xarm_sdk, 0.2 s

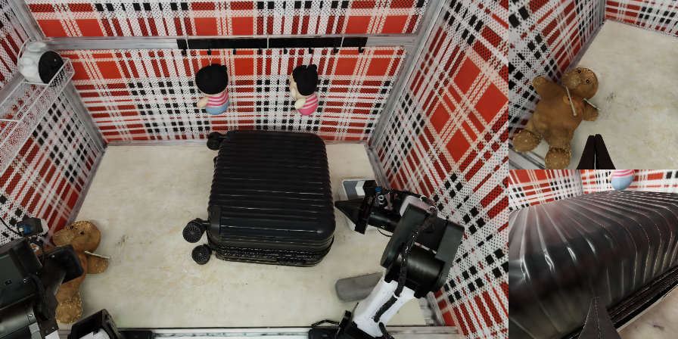R 330 -315 170, 50 85 -19, 85 -52 -11, 0. L 150 373 260, 71 33 -62, 42 -91 0, 0. Camera -122 -67 885, 64 0 -77, -1 -100 -1
right.set_servo_cartesian([330.5, -314.6, 170.1, -149.2, -77.1, 28.2])
right.set_gripper_position(0)
left.set_servo_cartesian([149.9, 372.6, 259.8, -179.7, -51.6, 24.5])
left.set_gripper_position(0)

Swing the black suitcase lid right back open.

right.set_servo_cartesian([331.1, -315.6, 171.8, -153.6, -77.2, 32.5])
left.set_servo_cartesian([150.0, 372.5, 259.8, -180.3, -51.6, 24.4])
